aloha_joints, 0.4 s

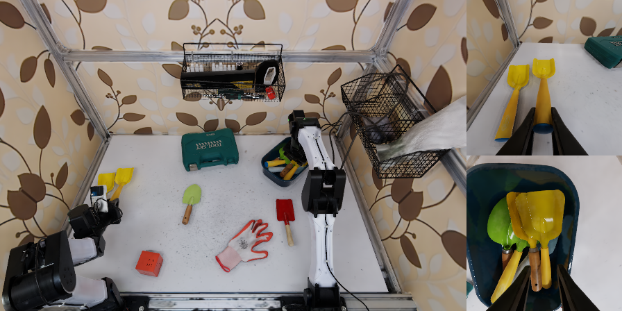R joints 1 141 136 -76 9 44, 513 -316 87, 18 -14 -97, -68 -73 -2, 39. L joints 22 82 14 40 17 9, 333 385 75, 91 4 -41, 4 -100 1, 24. Camera -132 -63 889, 64 1 -76, 0 -100 -1
[0.386, 1.431, 0.245, 0.707, 0.301, 0.151, 0.26, 0.025, 2.461, 2.376, -1.323, 0.164, 0.759, 0.42]

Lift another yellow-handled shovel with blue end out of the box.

[0.390, 1.630, 0.205, 0.939, 0.304, 0.157, 0.00, 0.022, 2.415, 2.238, -1.227, 0.165, 0.712, 0.21]
